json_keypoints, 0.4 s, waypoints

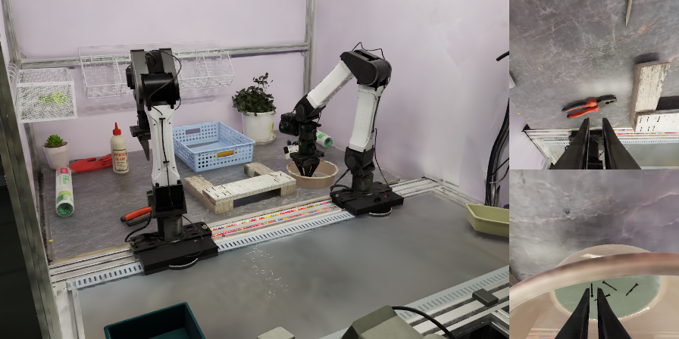R 191 -224 15, -2 -1 -100, 11 -99 1, 11. L 281 274 147, -1 0 -100, -3 -100 0, 20. Camera -931 530 587, 83 -41 -38, -44 -90 0
{"right": {"points": [192.8, -223.0, 135.2, 189.1, -208.9, 15.1, 192.4, -239.8, 15.4]}, "left": {"points": [282.1, 274.0, 267.2, 280.4, 254.2, 147.2, 281.4, 294.1, 147.2]}}

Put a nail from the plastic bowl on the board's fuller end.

{"right": {"points": [193.6, -223.8, 134.2, 191.1, -214.0, 14.3, 193.2, -233.9, 14.3]}, "left": {"points": [282.4, 274.0, 267.0, 280.4, 254.4, 146.9, 281.4, 294.2, 147.0]}}
